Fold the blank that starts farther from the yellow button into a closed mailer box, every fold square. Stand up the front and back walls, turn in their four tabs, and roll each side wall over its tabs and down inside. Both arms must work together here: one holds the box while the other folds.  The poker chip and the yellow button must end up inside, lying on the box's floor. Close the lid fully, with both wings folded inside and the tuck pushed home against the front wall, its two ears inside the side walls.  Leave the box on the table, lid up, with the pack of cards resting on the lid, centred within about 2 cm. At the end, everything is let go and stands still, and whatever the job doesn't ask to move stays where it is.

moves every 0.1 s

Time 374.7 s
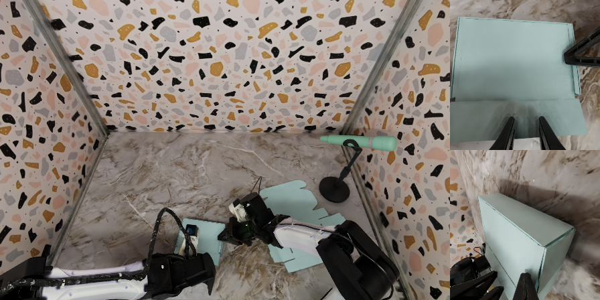C549 R497707329423564503563577496000 L480704313519582554598488484024

R505509496497501496500 L500503497502500497500
R505509496497501496500 L500501498502500497500
R505509496497501496500 L501500499503500497500
R505509496497501496500 L501499499503500497500
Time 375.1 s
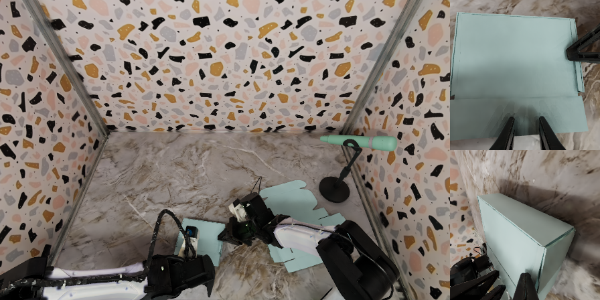C549 R497707329423564503563577496000 L480705312518582554598489483024

R505509496497501496500 L501499500503499496500
R505509496497501496500 L501498501502499496500
R505509496497501496500 L501498501502499496500
R505509496497501496500 L501497501502499497500
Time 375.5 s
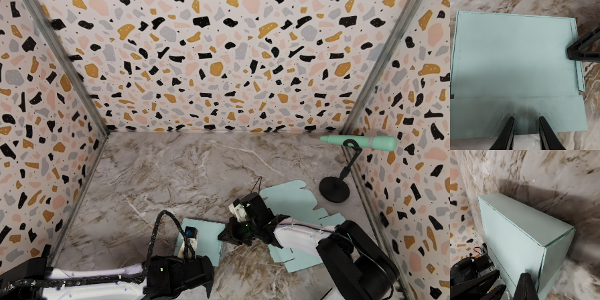C549 R497707329423564503563577496000 L479705312519581555598488484024

R505509496497501496500 L502497501502500497500
R505509496497501496500 L501498500
R505509496497501496500 L501499500
R505509496497501496500
